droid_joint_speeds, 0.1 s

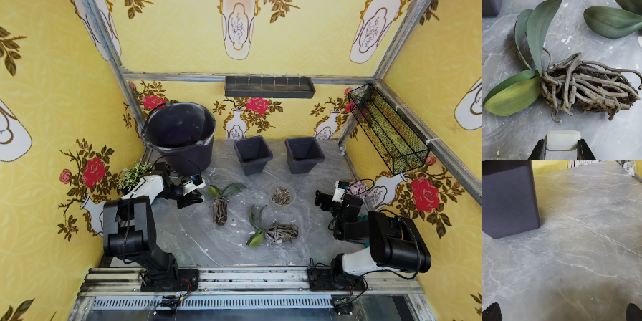R joints -12 84 10 49 -10 6, 332 -353 64, 91 -4 -41, -11 -98 -15, 93. L joints 9 90 55 -49 48 81, 288 224 105, 17 -72 -67, -97 -25 3, 24. Camera -141 67 857, 65 -2 -76, -1 -100 2

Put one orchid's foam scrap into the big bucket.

[0.00, 0.00, 0.00, 0.00, 0.00, 0.00, 0.00, 0.01, 0.00, -0.01, 0.01, 0.03, 0.01, 0.75]
